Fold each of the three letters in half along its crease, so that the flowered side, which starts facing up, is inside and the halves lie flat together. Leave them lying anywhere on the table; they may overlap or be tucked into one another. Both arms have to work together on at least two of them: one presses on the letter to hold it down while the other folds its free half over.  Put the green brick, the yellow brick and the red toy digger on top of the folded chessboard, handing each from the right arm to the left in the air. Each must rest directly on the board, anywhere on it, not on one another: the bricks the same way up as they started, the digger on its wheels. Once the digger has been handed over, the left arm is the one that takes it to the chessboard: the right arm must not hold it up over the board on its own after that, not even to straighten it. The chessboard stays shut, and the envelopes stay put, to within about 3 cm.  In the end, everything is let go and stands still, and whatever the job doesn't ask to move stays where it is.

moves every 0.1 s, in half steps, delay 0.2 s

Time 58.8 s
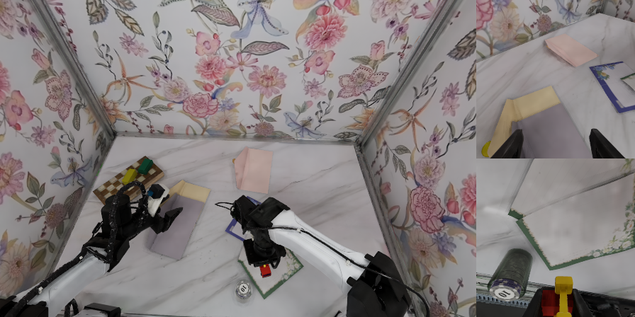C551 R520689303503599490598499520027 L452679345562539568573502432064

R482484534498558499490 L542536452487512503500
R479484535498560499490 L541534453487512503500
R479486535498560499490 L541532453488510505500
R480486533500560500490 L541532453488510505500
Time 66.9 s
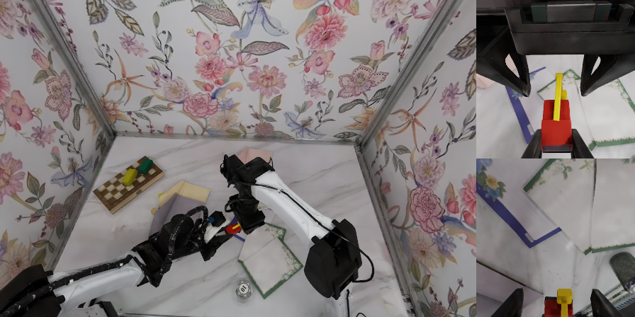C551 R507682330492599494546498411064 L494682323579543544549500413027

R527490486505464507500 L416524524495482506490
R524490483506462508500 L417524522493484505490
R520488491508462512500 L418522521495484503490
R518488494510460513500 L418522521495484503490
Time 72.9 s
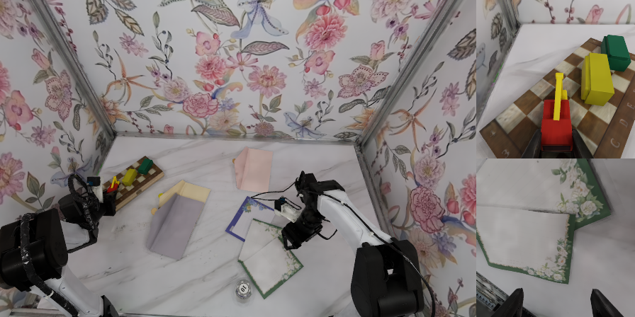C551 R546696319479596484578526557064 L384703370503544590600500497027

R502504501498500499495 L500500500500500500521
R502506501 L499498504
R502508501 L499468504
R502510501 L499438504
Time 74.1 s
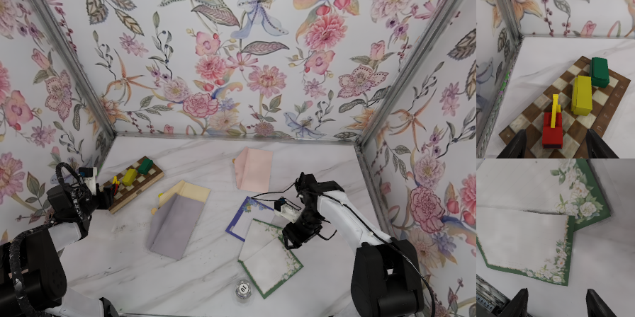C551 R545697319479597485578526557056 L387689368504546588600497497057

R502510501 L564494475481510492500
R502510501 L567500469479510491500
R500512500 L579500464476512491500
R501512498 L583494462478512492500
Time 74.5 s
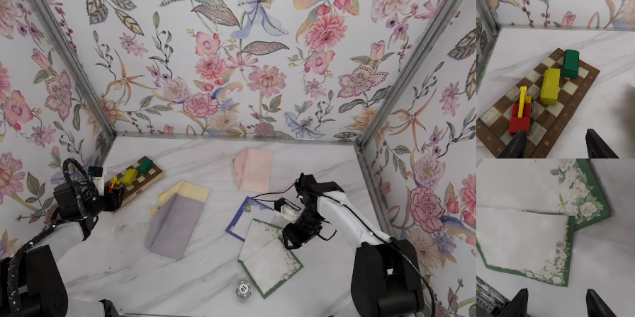C551 R546698319479597485578526557056 L398688364513554583599492490057

R501512498 L581498461476512491500
R501512498 L580502460476510491500
R500512500 L580502460474510491500
R501512498 L580498460475510492500
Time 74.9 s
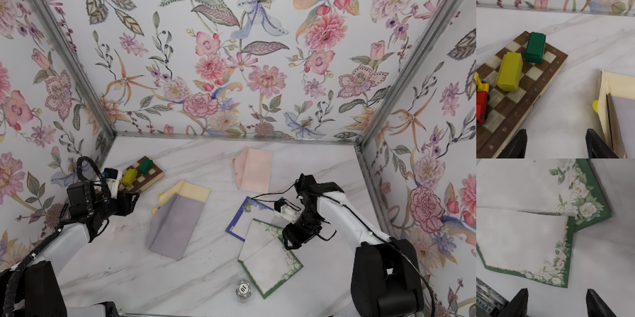C551 R545698319479597485578526557056 L412688358524561575597484482057

R501512498 L579496461476510491500
R501512498 L576490464478510492500
R501512498 L575490466478510492500
R501512498 L576488467481510492500
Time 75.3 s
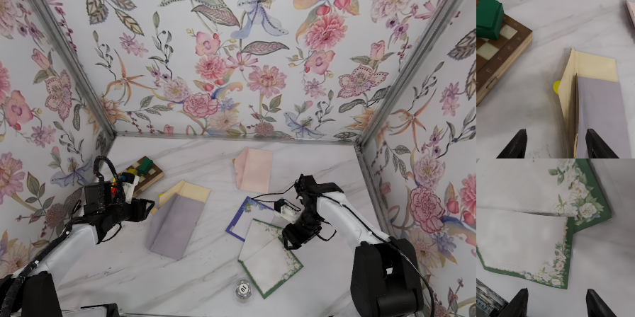C551 R545699319479597485578526557056 L426691351534570563594475477057

R501512498 L578488466481510492500
R501512498 L578488466479510491500
R500512500 L576486467479510491500
R500512500 L578486468479510491500
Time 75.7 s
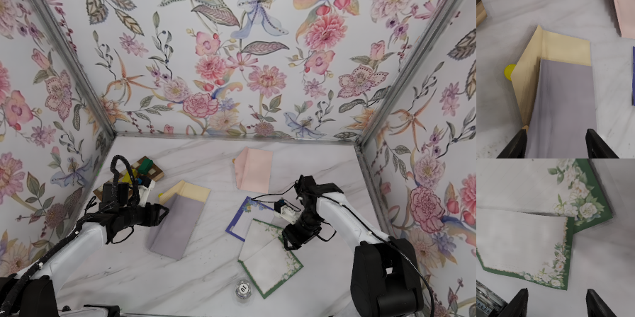C551 R546699319479597485578526557056 L439693345542575551591467473057

R501512498 L580492465478510489500
R501512498 L583498462475510490500
R501512498 L583500462475512490500
R501512498 L585498463476512488500
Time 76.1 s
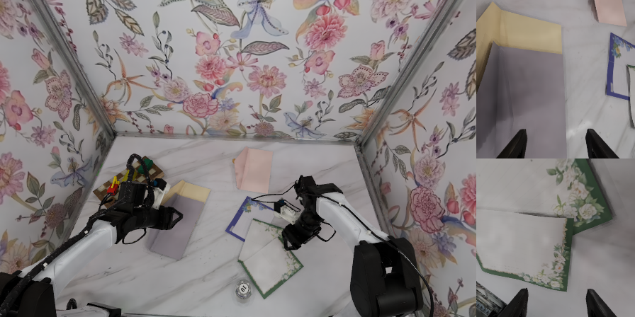C551 R545700319479597485578526557056 L451692340549577540587460470057

R501512498 L586496465476512488500
R501510498 L587494463476512488500
R500510500 L587492463476512488500
R502508501 L587492463476512488500
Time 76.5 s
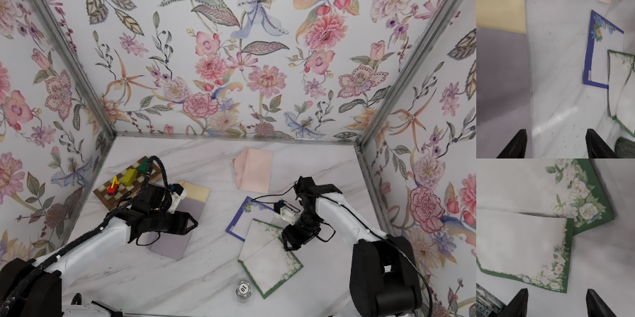C551 R546701319479596484578526557056 L464694334556579526582452470057

R500508500 L587494463475512487500
R501508498 L587494463475512487500
R501510498 L587494463476514485500
R501510498 L590492463476514485500
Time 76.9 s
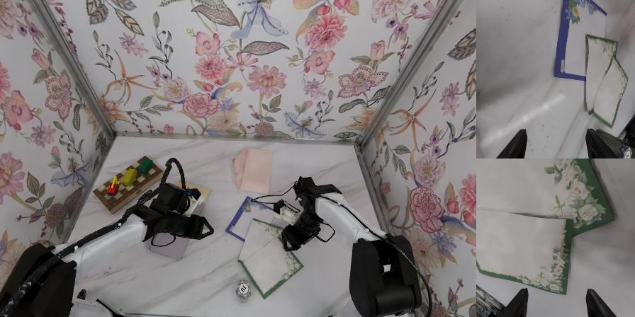C551 R545701319479597484578526557056 L478695328561578512577444471057

R500508500 L592490464479514485500
R502504501 L593488465479514485500
R502504501 L593488465480514483500
R501504498 L593488465478514482500
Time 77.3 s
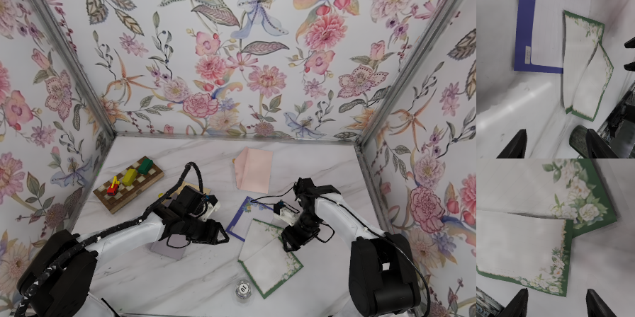C551 R546702319479596484578527557056 L490697321566575497572436474057

R501504498 L569486476485510487500
R501504498 L562486478486510489500
L558484480488508490500
R502504501 L561488480488510490500
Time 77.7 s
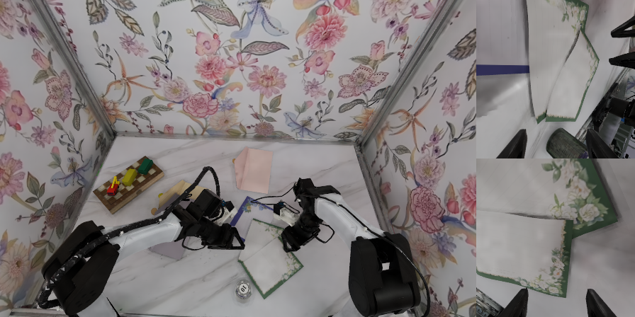C551 R546703319479596483578527556056 L502698316569571485567430476057

L549490481489508491500
L538496485492508491500
L533498488495506493500
L532500490495506493500
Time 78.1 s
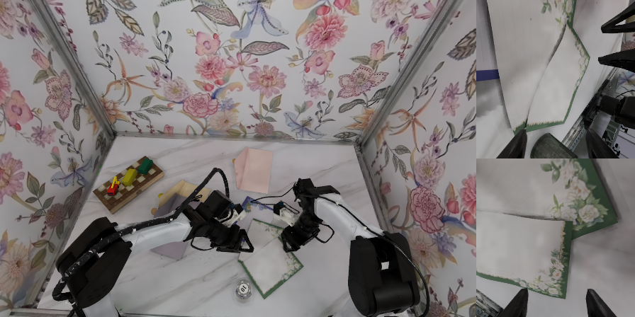C551 R546703319479596483578527556056 L508698314571568479564426479057

L532500490497506495500
L530498491498506493500
L529498493498506493500
R500502500 L529500493498506493500
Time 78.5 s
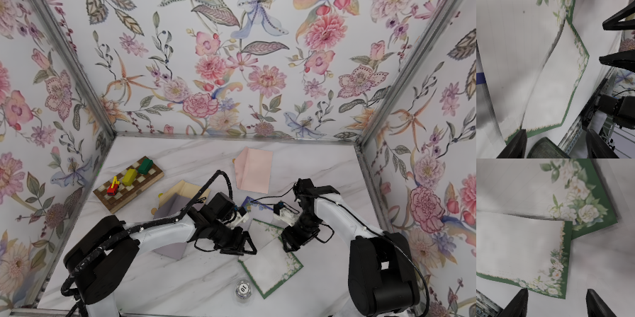C551 R546703319479596483578526556056 L511700313571565475563424481057

L526498493499506494500
L522494495499504494500
L519490495501504496500
L517488496
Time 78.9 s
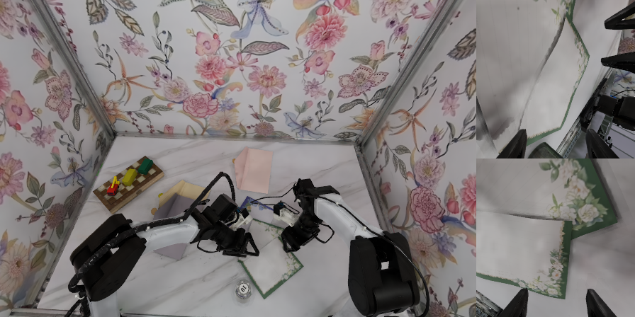C551 R546704319480596483578526557056 L513702312572564473561423481057

L514490496
L514490496
L514490496
L513492497
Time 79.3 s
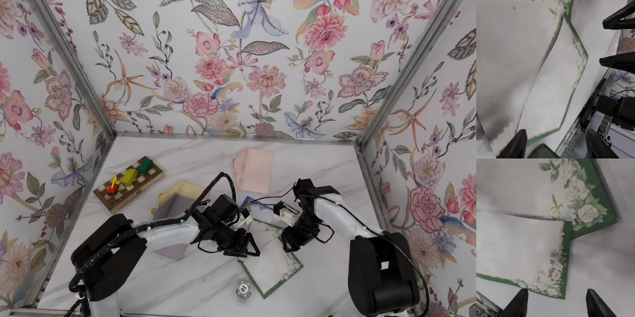C551 R546704319480596483578526557056 L514702312572564473561423481057

L505498497
hold
hold
hold
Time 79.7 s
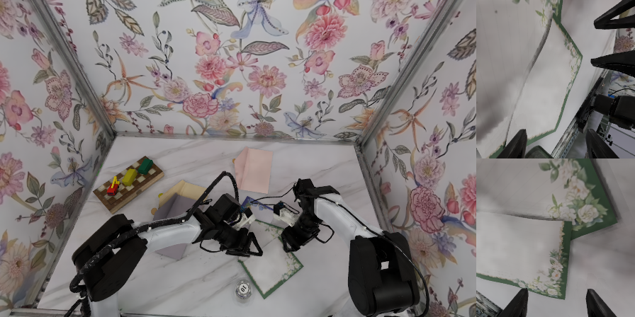C551 R546704319480596483578526557056 L516700312573563473559422480057

hold
R500514497500502500500 L499522502500500500460
R500528497500504500500 L500540503500500500460
R497538495 L502544504500500500461
R491540498 L497538503500500500482
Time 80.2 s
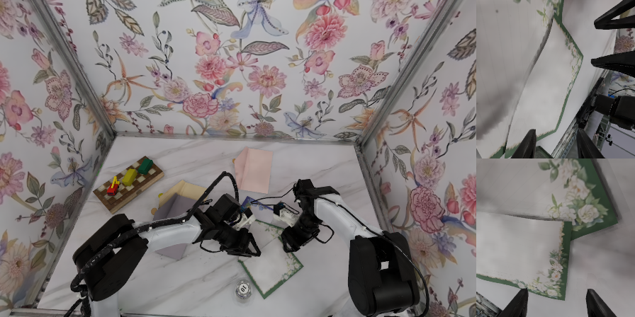C551 R546705319480596483578526556056 L516701312573563473559422480029

R487536503 L496530502500500500495
R488530505504504501500 L496530499
R488518508 L494538498
R488512505 L493542496
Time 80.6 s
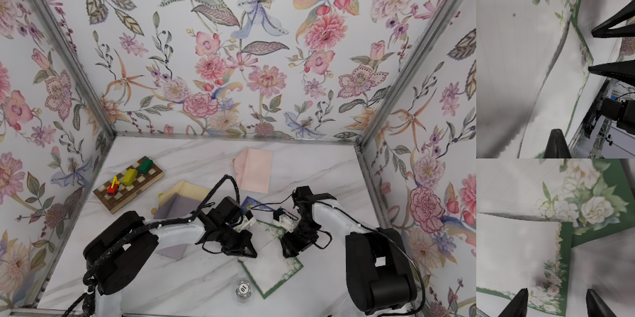C551 R546711317480596482579527555056 L516707312573563472560422480000

R489510504 L493540499
R489512504 L493526499
R489512504 L496522499
R489510504 L494522498
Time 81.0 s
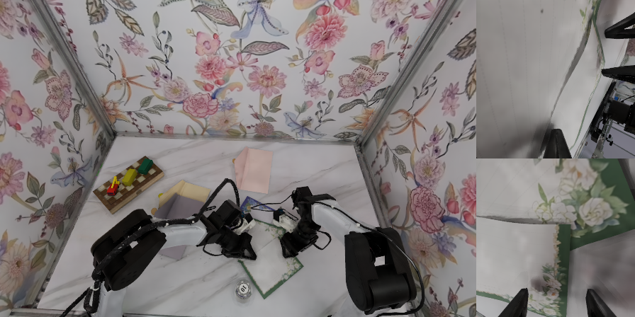C551 R546711317480596482580527554056 L516712312572563472560422481000

R489510504 L491528498
R489512504 L488534495
R489512504 L485540496
R489510504 L484540494499498507500
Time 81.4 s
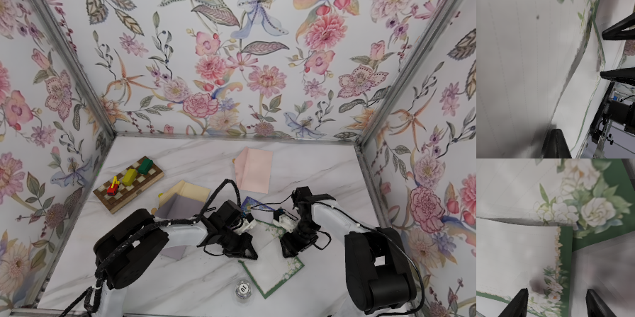C551 R546711317480596482580527553056 L517712313574561472558421480000

R489510504 L481540495500496510500
R489510504 L478540495498496512500
R489512504 L478540495498496512500
R489510504 L478540495497496513500
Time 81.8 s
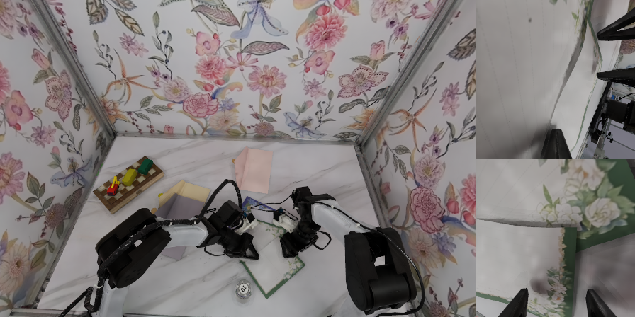C551 R546711317480596482580527553056 L518712313576559472555419478000

R489510504 L478540495497496513500
R489510504 L477540494499496514500
R489512504 L477538494496496515500
R489510504 L477538494496496515500
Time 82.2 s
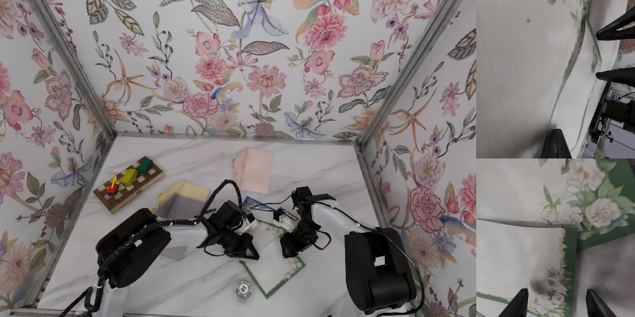C551 R546711317480596482580527553056 L519712313576558472554419478000

R489510504 L477538494496496515500
R489512504 L478538492496496515500
R489512504 L481536495497496513500
R489512504 L480536496496496515500
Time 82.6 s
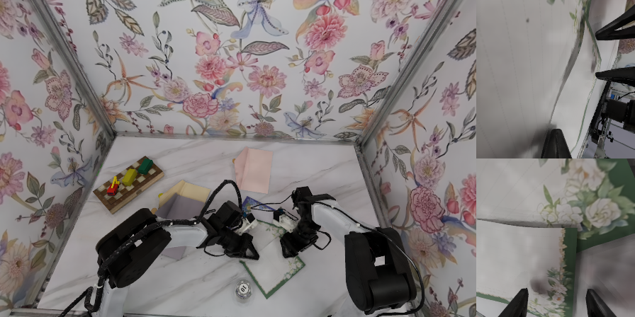C551 R546711317480596482580527553056 L519712313577558472553418477000

R489510504 L480536496496496515500
R489512504 L480536496497496516500
R489512504 L479534493497496516500
R489510504 L480534496496496515500
R489510504 L480536496497496516500
R489510504 L480536496497496516500
R489510504 L480534496496496515500
R489512504 L480536496496496515500
R489510504 L480534496497496516500
R489512504 L479536493497496516500
R487516503 L478536495497496516500
R484522500 L480536496497496516500
R480522496 L480536496496496515500
R475520492 L480536496496496515500
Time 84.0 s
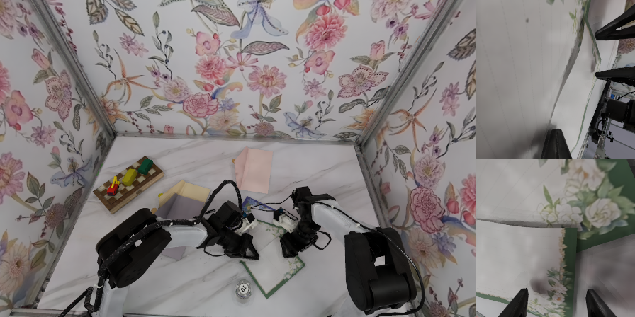C551 R546711317480596482580527553056 L519712313577557472553418477000

R471518491 L480534496497496516500
R466516488501498506500 L478536495497496516500
R463512485498498509500 L480536496497496516500
R460510483497498510500 L480536496497496516500
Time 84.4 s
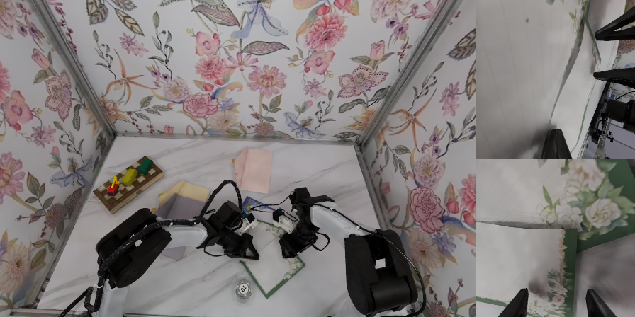C551 R546712317483597485581523554056 L519712313577557472553418477000

R460506480495498512500 L480534496497496516500
R461502478495498512500 L480536496496496515500
R464496478495498512500 L480536496497496516500
R467490478494498511500 L478536495497496516500
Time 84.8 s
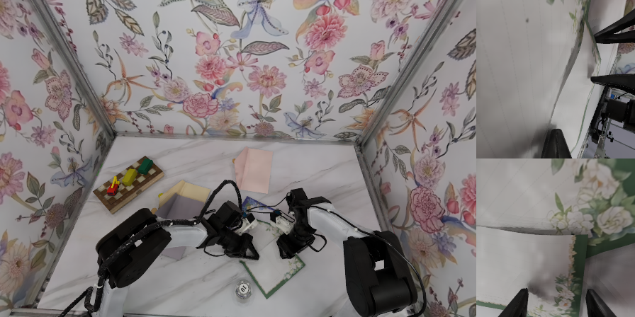C551 R544712317483598486581522555056 L519712313577557472553418477000

R470484480495500509500 L480534496497496516500
R470478480495500509500 L480536496497496516500
R468472479495500509500 L480536496497496516500
R467466478495500512500 L480534496496496515500
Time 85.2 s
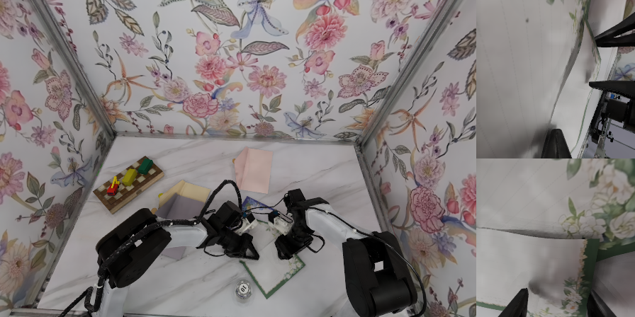C551 R542712316483598486581521555056 L519712313577557472553418477000

R465460476495498512500 L480536496497496516500
R463456479497498513500 L480536496497496516500
R463454482497498513500 L480536496497494516500
R463452485496498515500 L478536498497494516500
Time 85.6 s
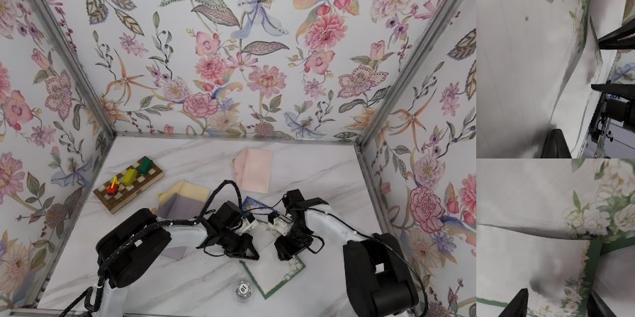C551 R542711315485598486581520555056 L519712312577557471553418477000

R477456497497498516500 L478534498497494516500
R492460506497498516500 L478536498497494516500
R509468518496500517500 L478536498497494516500
R521474528498498519500 L478536498497494516500
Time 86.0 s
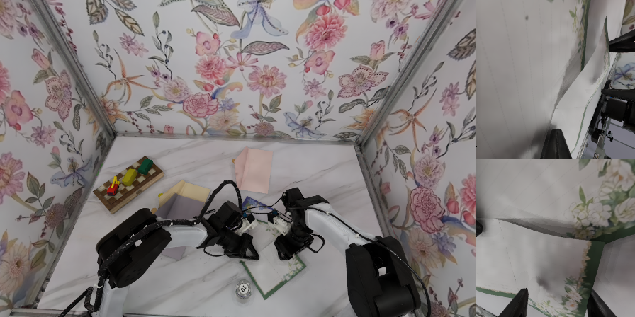C551 R542707314485598485581521555056 L519712312577557471553418477000

R522494526497498513500 L478536498497494516500
R514508517495494512500 L478536498497494516500
R499518507497492510500 L478536498497494516500
R492522506501494508500 L478534498497494516500
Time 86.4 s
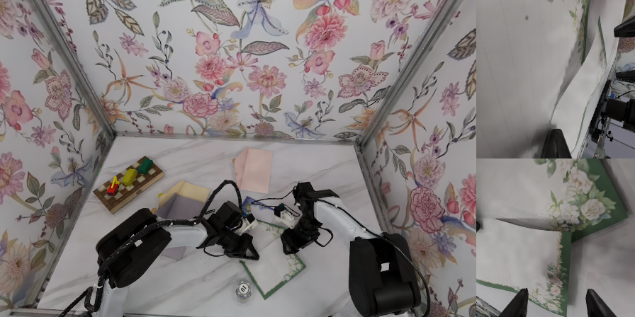C551 R546706318480596483581526552056 L519712312577557471553418477000

R485522506504496508500 L478536498497494516500
R482524500505498507500 L478536498497494516500
R477518497503498505500 L478536498497494516500
R475512495503498505500 L478536498497494516500
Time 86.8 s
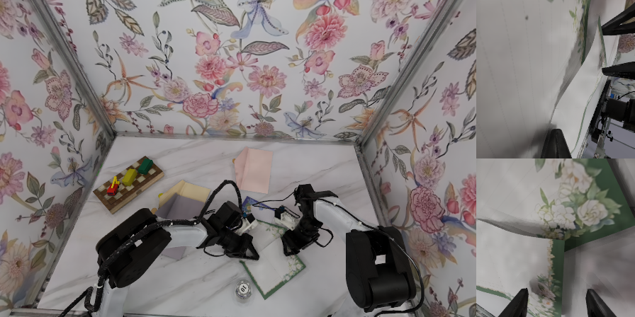C551 R547710318479596481580528553056 L519712312577557471553418477000

R468506489501498506500 L478536498497494516500
R462502484501498506500 L478534498497494516500
R458502478499498507500 L478536498497494516500
R459502477498500509500 L478536498497494516500
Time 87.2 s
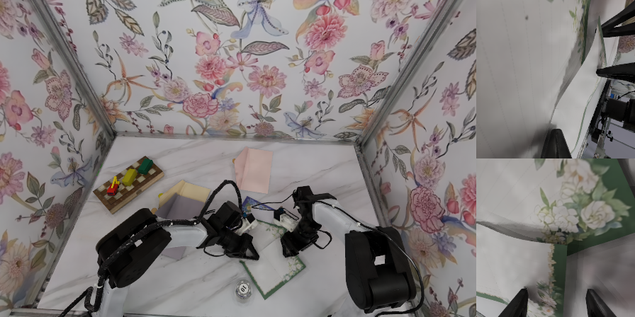C551 R546711318479596482580527554056 L519712312577557471553418477000

R461498478498500509500 L478536498497494516500
R464494478496502507500 L478534498497494516500
R465486476496502507500 L478534498497494516500
R466480475496502507500 L478536498497494516500
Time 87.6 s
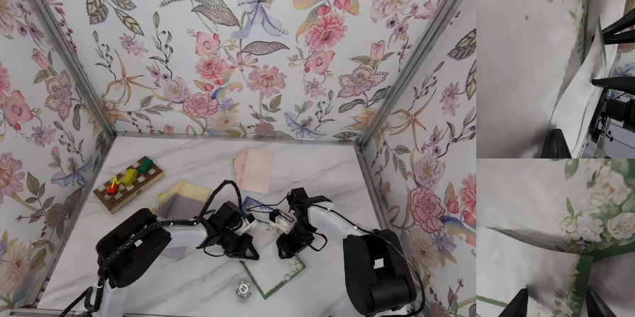C551 R542711316479597484579526555056 L519712312577557471553418477000

R469470477496502507500 L478536498497494516500
R468460476496500507500 L478536498497494516500
R465454474493500512500 L478534498497494516500
R462450474492500516500 L478536498497494516500
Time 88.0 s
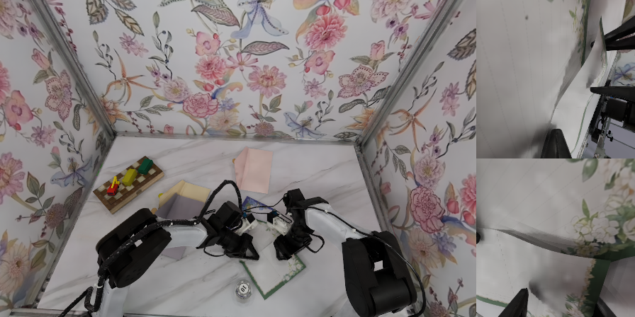C551 R541711315481597484580525555056 L519712312577557471553418477000

R460452473490500518500 L480534499497494516500
R460456473488500521500 L480536499497494516500
R458456473487498523500 L480536499497494516500
R464458481489500522500 L480534499497494516500
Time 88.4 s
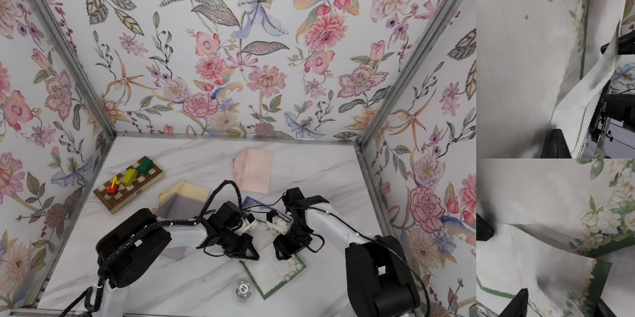C551 R540708315481597484580525554056 L519712312577557471553418477000

R472462490490504525500 L480534499497494516500
R478466492487506531500 L480536499497494516500
R481468495485508534500 L480536499497494516500
R484470497484508536500 L480536499497494516500
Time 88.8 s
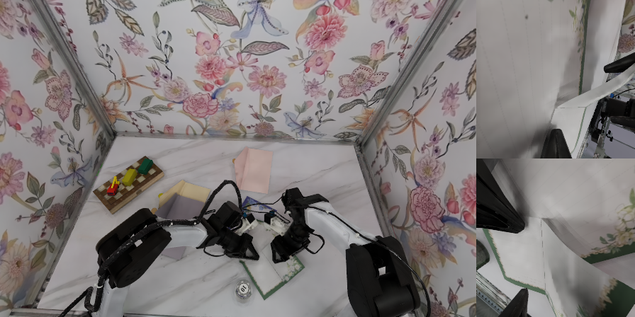C551 R536705311473594477578535552056 L519712312577557471553418477000

R483476499488504527500 L480536499497494516500
R483478499493500521500 L480536499497494516500
R483480499499498514500 L480536499497494516500
R485480503500498510500 L480534499497494516500
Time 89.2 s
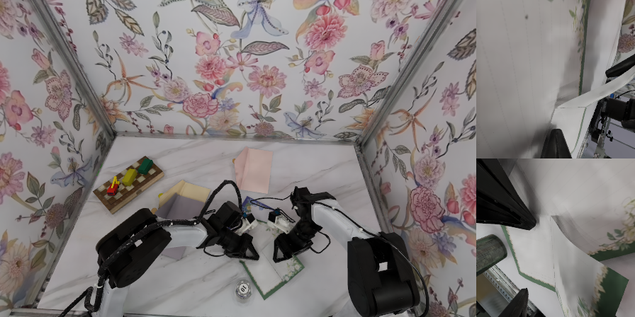C551 R536703310460587472576549544056 L519712312577557471553418477000

R489482504501498508500 L480536499497494516500
R489482504501498508500 L480536499497494516500
R492486504501498506500 L480536499497494516500
R494492501 L480534499497494516500
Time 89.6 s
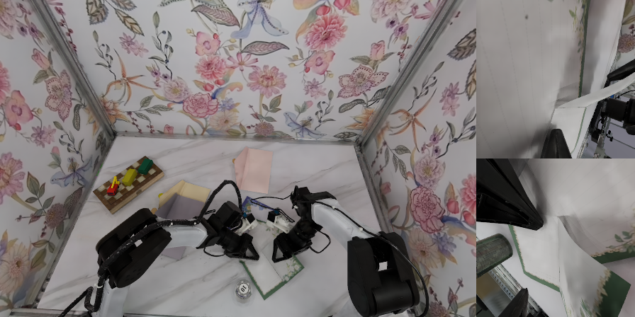C551 R534702310457586471573552544056 L519712312577557471553418477000

R497496500 L480536499497494516500
L480536499497494516500
L478534498497494516500
L480536499497494516500
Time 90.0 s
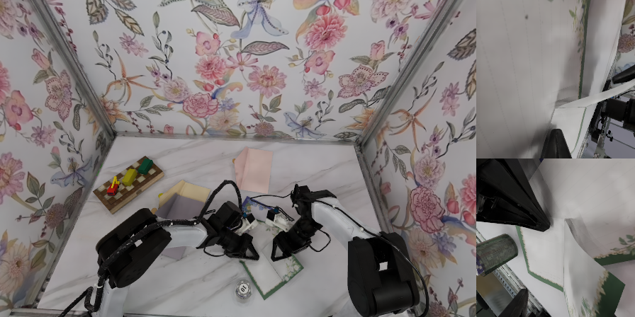C551 R534701310455585471572553544056 L519712312577557471553418477000

L478536498497494516500
R500500500500500500460 L480506499497494516500
R500500500500500500460 L480476499497494516500
R500502500500500500464 L478474498497494516500
R500500500500500500484 L480450499499496514500
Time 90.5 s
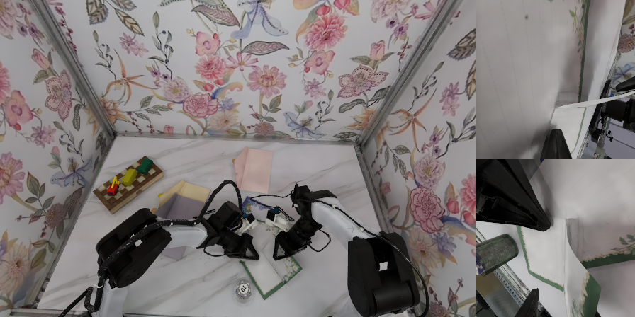C551 R534700310455585471572553544026 L518712312577558471553418478000

L486422501499498507500
L489408507
L494396511507500495500
L500388518510500488500
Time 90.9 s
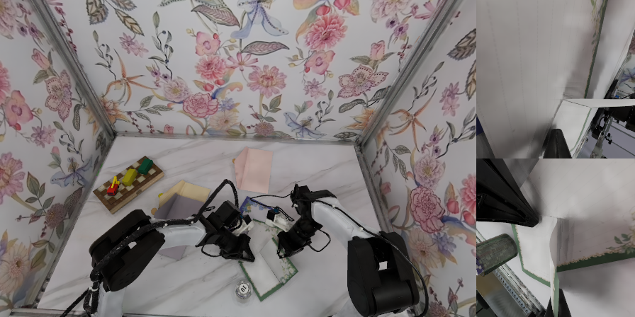C551 R534701310455585471572553544000 L514711310570565470563424483000

L499386523510500485500
R505478504 L490394534510502485500
R511454506 L485402540510504485500
R511438515 L475414549508508484500
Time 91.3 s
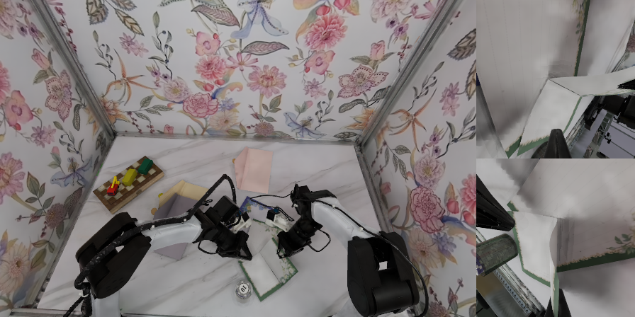C551 R534700310455584471572554544000 L512704310568566470565426483000

R513432516 L468422551508512484500
R496448527498504499500 L464430553507514482500
R479470537496506499500 L464440550506516484500
R464490550494508498500 L460454545501516486500
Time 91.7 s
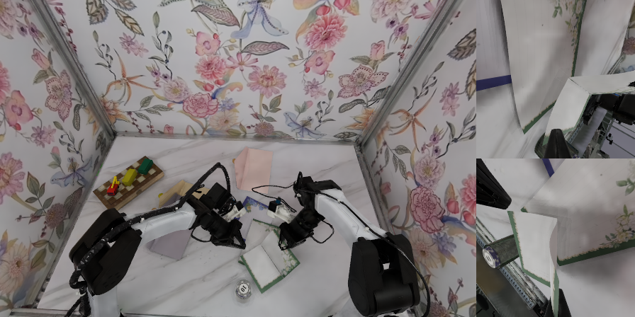C551 R534692315454585473572553545000 L506698318568567471564426481000

R456506557491510498500 L458458541500518487500
R447506552491510498500 L456456534501516486500
R446504546494510498500 L456454528503516484500
R442504530494510498500 L451456512501514486500
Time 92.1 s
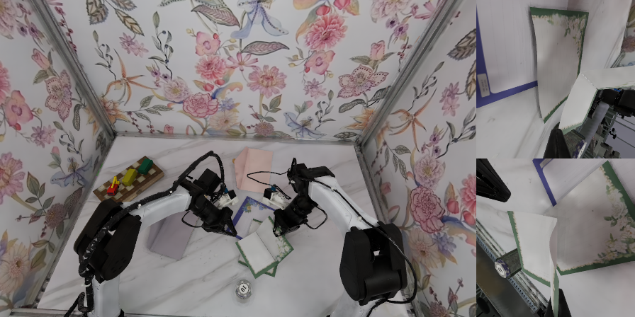C551 R529689324454585474572553544000 L499697327567567468563426477000

R438506516494510498500 L451458503501512486500
R432510501496510499500 L446460490501508486500
R428510493498510499500 L444462480503506484500
R424512482498508499500 L438466465503504484500
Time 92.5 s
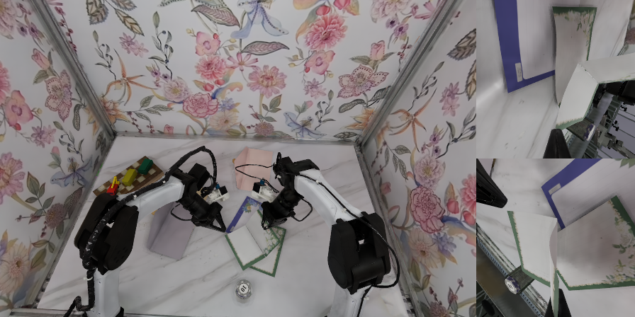C551 R520689328454585473574553542000 L490697330566566464562425475000

R422514472498508499500 L438456456506504484500
R422514462498508499500 L439446458510502482500
R424512460500510500500 L439448460511502483500
R426506465503510503500 L439456460511502483500
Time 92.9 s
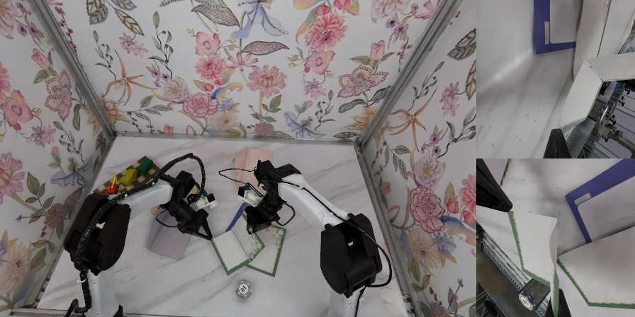C551 R508690324455585472574553541000 L478700324565565461562425476000

R426500470506510502500 L444464461510502485500
R447496485507510504500 L464466475509502486500
R465508495507510504500 L483482486510502488500
R483518502506510502500 L497496495512500489500
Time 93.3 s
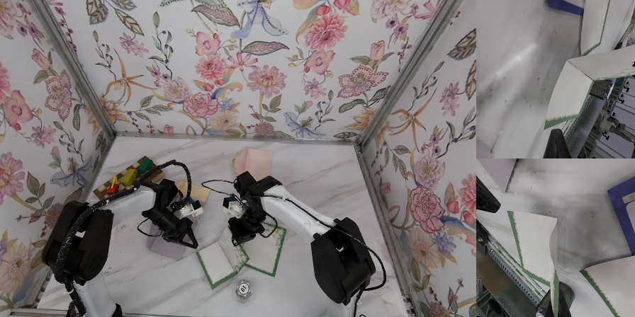C551 R497693316456585470575553540000 L468699317566564461560423476000

R488522505506508502500 L498502496510498490500
R491518508507506504500 L503504505510498490500
R491518508507506504500 L509500515513498490500
R493518505506504502500 L509500518513498490500
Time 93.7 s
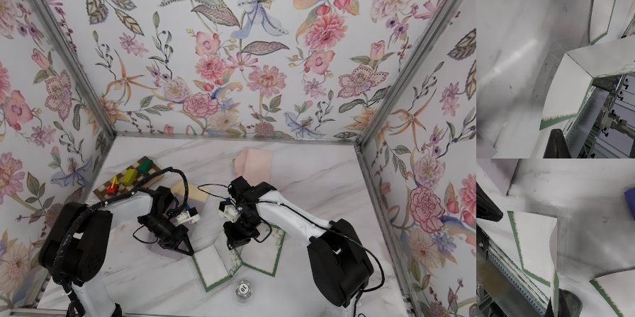C551 R494696315456585471576553539000 L466702313566563459559423476000

R493516505506504502500 L510502513509498492500
R493514505 L510502513506498492500
R495516503 L511500512506498492500
R495516503 L510498510506496492500
